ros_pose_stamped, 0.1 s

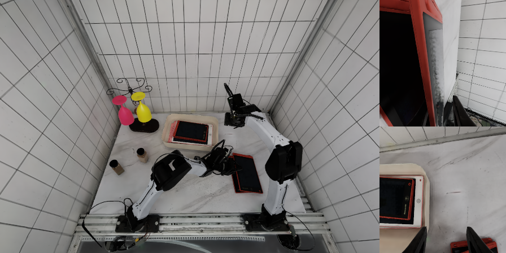R 476 -186 200, 52 -3 -86, -12 -99 -4, 49. L 252 -217 59, 1 -92 -40, -1 -40 92, 25. Camera -119 51 892, 63 0 -77, -1 -100 -1
right_pose: {position: {x: 0.4758, y: -0.1865, z: 0.2003}, orientation: {x: -0.961, y: 0.066, z: -0.269, w: 0.004}}
right_gripper: {position: 0.0492}
left_pose: {position: {x: 0.2520, y: -0.2171, z: 0.0585}, orientation: {x: 0.837, y: 0.000, z: 0.007, w: 0.546}}
left_gripper: {position: 0.0245}

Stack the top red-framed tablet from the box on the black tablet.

right_pose: {position: {x: 0.4756, y: -0.1865, z: 0.2002}, orientation: {x: -0.961, y: 0.066, z: -0.269, w: 0.004}}
right_gripper: {position: 0.0498}
left_pose: {position: {x: 0.2544, y: -0.2154, z: 0.0265}, orientation: {x: 0.862, y: 0.006, z: -0.005, w: 0.506}}
left_gripper: {position: 0.0342}
